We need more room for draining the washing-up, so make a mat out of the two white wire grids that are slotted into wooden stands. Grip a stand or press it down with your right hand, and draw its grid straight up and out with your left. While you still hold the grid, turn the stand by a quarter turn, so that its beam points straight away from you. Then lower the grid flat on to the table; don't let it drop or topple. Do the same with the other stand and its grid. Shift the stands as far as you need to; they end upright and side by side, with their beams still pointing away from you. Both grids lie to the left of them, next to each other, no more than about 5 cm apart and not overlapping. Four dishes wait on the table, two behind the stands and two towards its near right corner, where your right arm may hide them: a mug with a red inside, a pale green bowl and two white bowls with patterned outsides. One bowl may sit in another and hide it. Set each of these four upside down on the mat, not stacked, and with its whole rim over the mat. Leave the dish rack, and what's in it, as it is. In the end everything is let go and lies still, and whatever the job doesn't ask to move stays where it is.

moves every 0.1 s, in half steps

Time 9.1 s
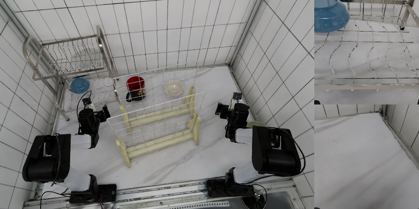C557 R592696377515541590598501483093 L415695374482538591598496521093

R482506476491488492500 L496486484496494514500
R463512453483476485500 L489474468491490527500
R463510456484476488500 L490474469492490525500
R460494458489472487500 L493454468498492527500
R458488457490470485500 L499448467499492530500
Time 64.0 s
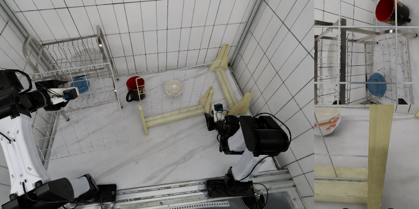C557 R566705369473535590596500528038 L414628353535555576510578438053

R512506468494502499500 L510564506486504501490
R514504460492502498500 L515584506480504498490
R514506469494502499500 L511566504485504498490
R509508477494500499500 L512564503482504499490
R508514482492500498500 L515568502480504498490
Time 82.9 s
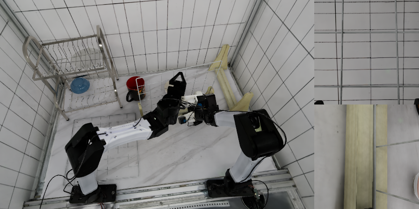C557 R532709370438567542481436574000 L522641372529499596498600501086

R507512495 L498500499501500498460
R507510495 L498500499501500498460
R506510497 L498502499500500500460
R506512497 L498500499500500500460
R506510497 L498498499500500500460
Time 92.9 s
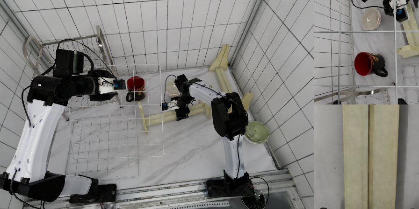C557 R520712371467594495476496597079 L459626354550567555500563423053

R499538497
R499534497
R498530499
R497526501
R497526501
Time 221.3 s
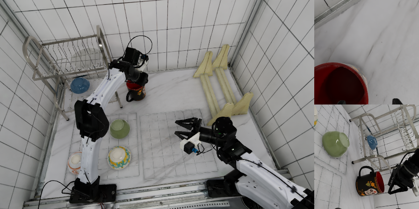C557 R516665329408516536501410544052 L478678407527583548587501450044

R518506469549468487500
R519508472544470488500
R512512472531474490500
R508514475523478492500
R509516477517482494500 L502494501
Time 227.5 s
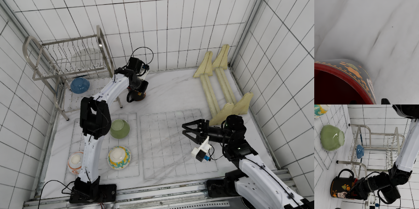C557 R523663326404512526489401506052 L476696407522588542587501451016

L505494496498500499477
L503498499498500499491
L503498499498500499491
L503498499500500500491
R501496494491496499500 L504488500501500498491
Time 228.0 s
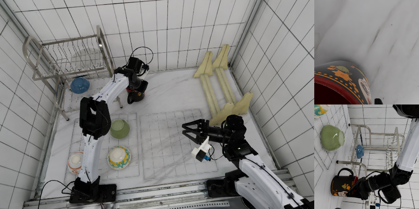C557 R523663326404512526489401506052 L476696406522588541587501451010

R503492488481492496500 L504480500504498498491
R503474490484492495500 L507458495506498494491
R502452497490492497500 L514436492510498490491
R502462497496494500500 L523410484513498482491
R501482494496494500500 L534384481517498475491
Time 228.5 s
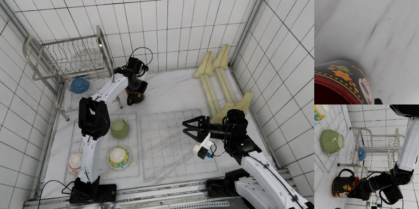C557 R523659326404515523488402513052 L476695403523590537588497452010

R502496492496494500500 L535384492520498477491
R501494494 L541364496525498468491
R501490494 L544350496528496461491
R500488496 L541350494527496458491
R501488498 L548344489526494451491
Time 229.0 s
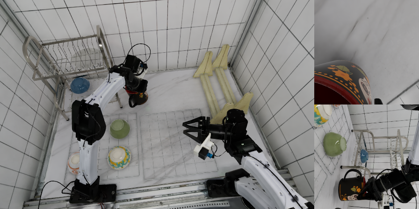C557 R523659326403516521487402515052 L480684396534587536589484456010

R501490498 L555344486526494443491
R501494498 L550368494525496452491
L554376494524498447491
L559380495524498442491
L564382486520498433491
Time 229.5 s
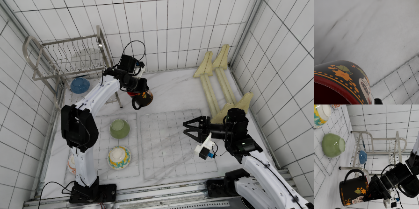C557 R523658325403515520487402514052 L484676388549580536586464465010

L566376483520498430491
L569368485520500426491
L571364486522500423491
L571364486523502421491
L571364481521504420491
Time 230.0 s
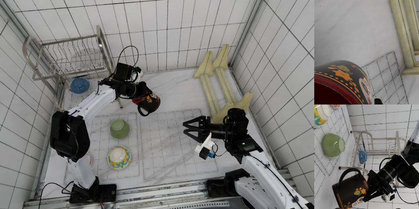C557 R523658325403515520487402514052 L489674380566566535575437478010

L572364479521506420491
L563364491527508434491
L561360487528510433491
L550360497532512445491
L548358484529512438491
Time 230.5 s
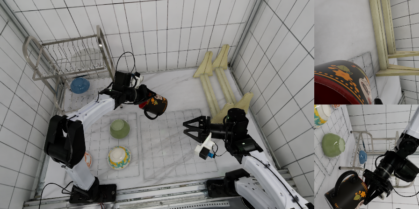C557 R523658325403515520487402514052 L494672376578552535559420487010

L552356475526512432491
L546362476528514440491
L549358468526516436491
L543356479532516445491
L534360485536514454491
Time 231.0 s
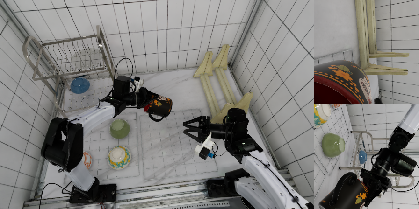C557 R523658325403515520487402514052 L498671372585539535543410496010

L533356475535514448491
L534354462530514436491
L532360461531516442491
L534356453529518438491
L530352464536516447491
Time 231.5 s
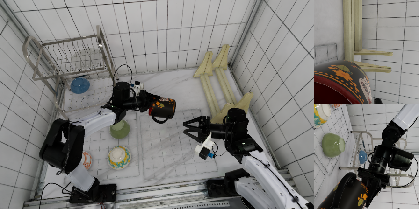C557 R523658325403515520487402514052 L500669368590526535527404503010

L522356474540514456491
L521354464536514449491
L516358468539514453491
L517360454534514446491
L516362456535514451491
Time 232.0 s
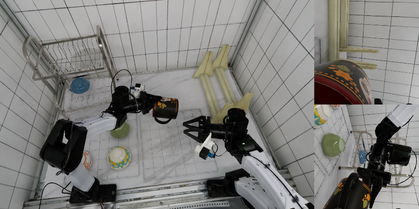C557 R523658325403515520487402514052 L502666366592515535513401507010

L514370452532514449491
L512376451530512453491
L510382455532512454491
L509386457531510455491
L507386465535510460491
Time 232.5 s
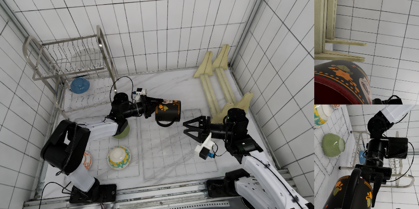C557 R523658325403515520487402514052 L504664360594504533500401512010

L505394468533508464491
L503406471531506467491
L504416470530506469491
L504420472529506470491
L503418479530504471491
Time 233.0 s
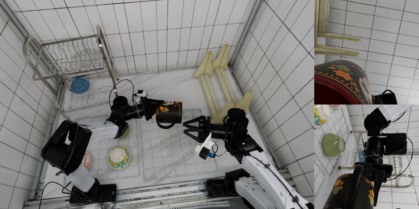C557 R523658325403515520487402514052 L505663358595500531495401514010

L502416485531504474491
L499418486533502475491
L499420486532502477491
L499420486532502477491
L500422488532502477491
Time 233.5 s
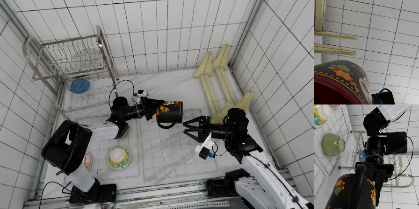C557 R523658325403515520487402514052 L505661357595497531493401513010

L498426487531502479491
L496434491530500480491
L495442493528500484491
L497452494524500486491
L496460495519500490491
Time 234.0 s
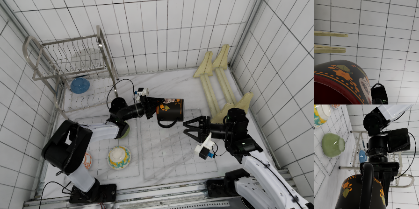C557 R523658325403515520487402514052 L505656356595489529487401506010

L498470496516498493491
L498478499512498495491
L497484501509498496491
L499490502506498497491
L498494503
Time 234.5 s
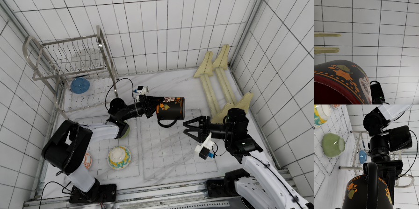C557 R523658325403515520487402514052 L505652355595485528484401500010

L500498504
L500502504
L500504504
L500502504
L500504504
L500502504
L500502504
L500504504
L500502504
L500502504
hold
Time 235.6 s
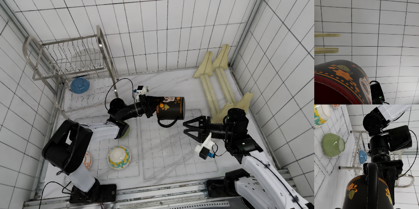C557 R523658325403515520487402514052 L505652355595484528484401500010

hold
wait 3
R492496507
R483492513496502502500
R466488522494498503500
R451490525490496501500
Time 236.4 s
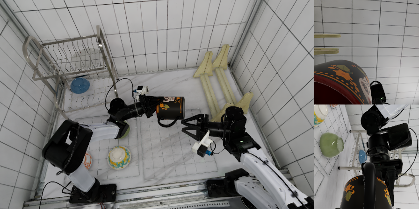C557 R520657328403516519488402516052 L505653356595485529484401500010

R443492522492496502500
R442494517
R446498510
R451498509
R462496510503502502500
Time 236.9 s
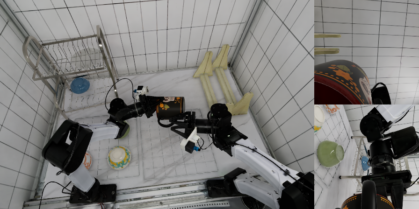C557 R509659330403517516486403521052 L505653356595485529484401501010

R469496510
R474496506
R476500502502500501500
R478502499
R479502500499498502500
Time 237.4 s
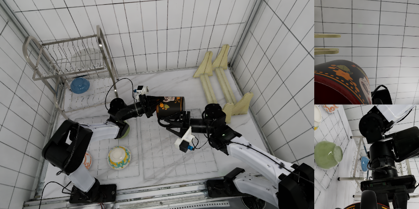C557 R505660331403517516487403521052 L505652356595485529484401500010

R479500497
R479500497500496500500
R483498497
R488498497
R493500496
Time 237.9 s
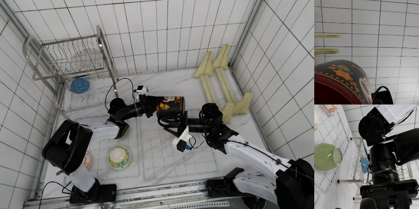C557 R503660331403517515486403521052 L505652356595485529484401500010

R494502494
R494502494
R494502494
R496502495
hold
hold
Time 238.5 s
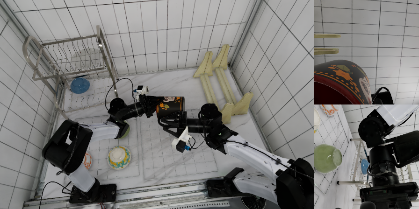C557 R502660330403517515486403521052 L505652356595485529484401500010

hold
R500502500500500500460
R500502500500500500460
R500502500500500500466
R500500500502500501487
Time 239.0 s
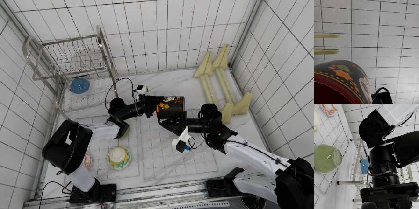C557 R502660331403517515486403521014 L505652356595484529484401501010

R501502498500500500487
R501502498500500500487
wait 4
L501500498502500501507
L501500498
L501504498502500501514
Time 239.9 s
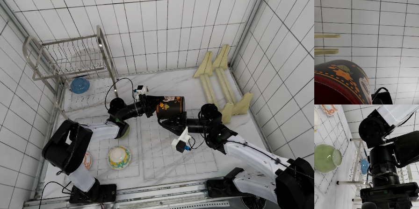C557 R502660331403517515486403520014 L505652356595484529484401500012

L500506500502500501514
L500508496500502500527
R500494500 L501512494500502500519
R498492499 L490520490499506502520
R498490499 L479526488496508502510
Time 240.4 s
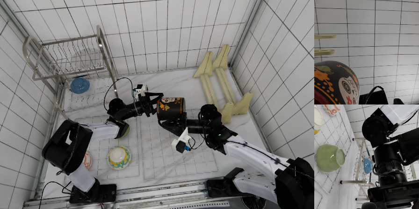C557 R502661330403518515486404523014 L505650355594481528481402496049

R498488499 L455538486494508506505
R499488502 L432550486490506506500
R500490504 L420556495486500508500
R500486507505502503490 L419556504482494508500
R499484506507500504490 L446534501482496508478
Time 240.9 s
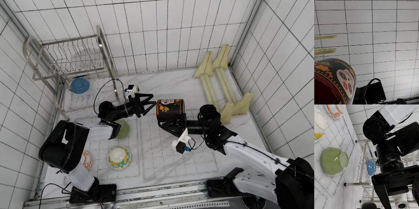C557 R502663329403520513484405527014 L493650356594478528480402490047

R499480506511500504490 L470524492482500508478
R500500504511504493490 L495544485473508510488
R503522502508506479490 L504566489467510513500
R505532496504508465490 L507582495462508513500
R503528488501508454490 L506582497461508515500
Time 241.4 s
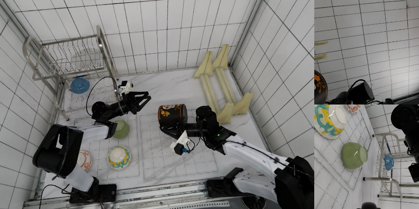C557 R503673328408536514471411536014 L489644355592474528478404483030

R500510484505504452490 L505582499461508515500
R503498488508504451490 L507584500460508514500
R508498491508504451490 L507582500461506515500
R513508489504504449490 L505572503465504512500
R517520487499504446490 L505554507473502510500
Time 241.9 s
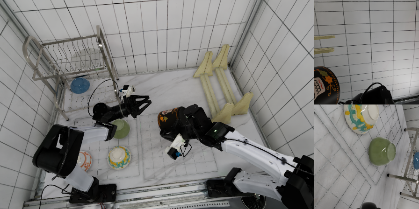C557 R503676324423563514446425539014 L490650354594480528481402492030

R520528486495504444490 L504538509480502507500
R525532485494504443490 L502528508485500505500
R528528484494506443490 L501518505491500504500
R530526485495506444490 L501508503
R531524483494506443490
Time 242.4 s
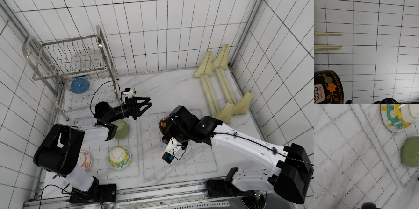C557 R504682320447584509425448542014 L490654354595485528484401501030

R533528482492508442490
R538532483491510439490
R542536480492510438490
R545540478491510437490 L500496500
R540546479491510439490
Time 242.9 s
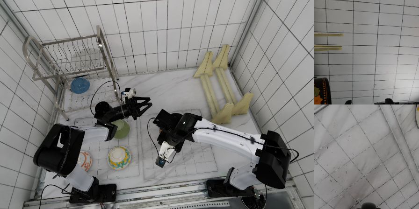C557 R503688316472596503414474544014 L490654354595485529484401501030

R536552482493510440490
R538554487496508451490
R540554491498508460490
R547548495500508468490
R549548496501508470490
